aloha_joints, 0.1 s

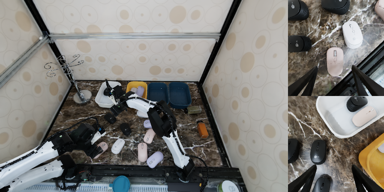R joints 46 128 105 -37 -2 -4, 380 97 89, 32 39 -86, 77 -64 0, 84. L joints -43 44 26 -50 1 1, 128 186 73, 28 -27 -92, -69 -72 0, 83. Camera -167 -97 858, 66 2 -75, 2 -100 0
[-0.752, 0.760, 0.454, -0.866, 0.011, 0.023, 0.89, 0.796, 2.235, 1.838, -0.647, -0.033, -0.063, 0.90]

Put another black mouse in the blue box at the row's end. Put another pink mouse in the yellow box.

[-0.748, 0.805, 0.351, -0.714, 0.016, 0.034, 0.90, 0.890, 2.367, 1.951, -0.637, -0.004, -0.012, 0.92]
